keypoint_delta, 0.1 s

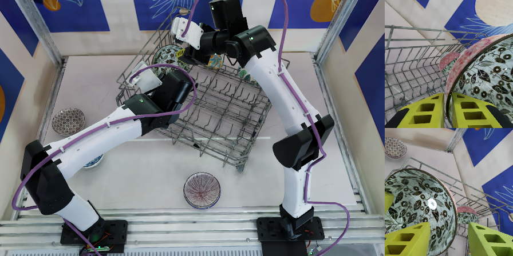R -35 557 601, -74 51 45, 22 -44 87, 34. L -104 635 549, -22 38 90, 71 -57 41, 5. Camera 938, -1 86 52, 100 1 0

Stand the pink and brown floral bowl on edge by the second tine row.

R500497501498500500500493506 L499500500496502499503497502
